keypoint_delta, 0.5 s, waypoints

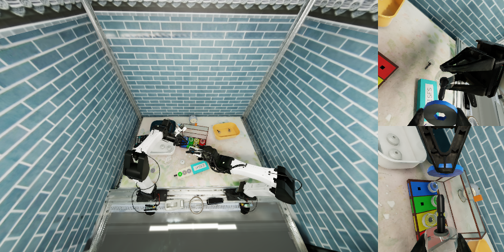R 62 689 371, -47 45 75, 36 -69 64, 31. L -12 664 393, 92 36 -14, 14 -63 -76, 33. Camera 891, 1 77 63, 100 -1 0

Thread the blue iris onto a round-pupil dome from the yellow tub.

R500500500504492507496508493 L513509497499509508500496493
